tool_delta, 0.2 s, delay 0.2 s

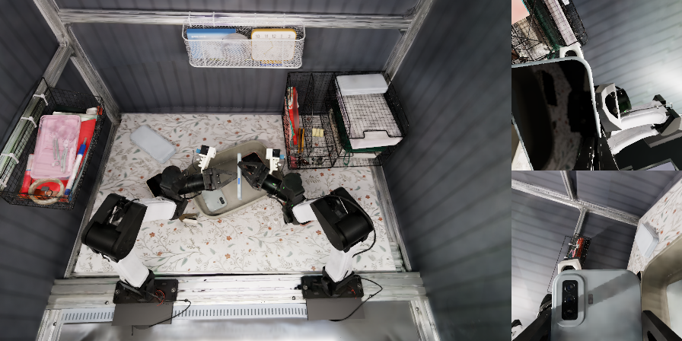R -29 799 470, -86 -10 49, 4 96 27, 74. L -58 777 429, 98 -9 18, -1 -91 -41, 3. Camera 992, 2 87 50, 100 -2 0

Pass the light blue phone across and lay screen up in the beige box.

R494485500506497497458 L493486498505498491497
